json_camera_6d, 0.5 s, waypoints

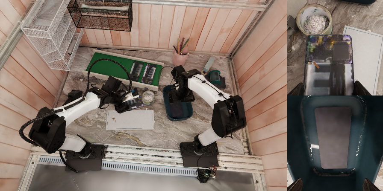R 200 34 935, 0 47 88, 100 -8 4, 86. L -85 45 926, 52 24 82, 28 86 -42, 70. Camera 942, 0 -46 -89
{"right": {"position": [0.200, 0.034, 0.935], "rotation": [-0.092, -0.877, 0.472, 0.996, -0.081, 0.043], "gripper": 0.086}, "left": {"position": [-0.085, 0.045, 0.926], "rotation": [0.809, -0.449, -0.380, 0.279, 0.862, -0.423], "gripper": 0.070}}

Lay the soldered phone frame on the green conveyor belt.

{"right": {"position": [0.200, 0.034, 0.935], "rotation": [-0.092, -0.877, 0.472, 0.996, -0.082, 0.042], "gripper": 0.087}, "left": {"position": [-0.095, -0.033, 0.937], "rotation": [0.689, -0.648, -0.324, 0.538, 0.757, -0.371], "gripper": 0.057}}
